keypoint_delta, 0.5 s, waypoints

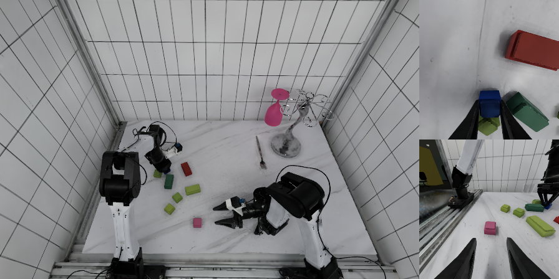R 28 834 319, -99 10 -11, -11 1 99, 50. L -211 868 556, 13 99 9, 63 -1 -78, 31. Camera 893, 0 76 64, 100 0 0

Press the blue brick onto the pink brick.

R500499500500501505501501496 L521437465480501527516500477
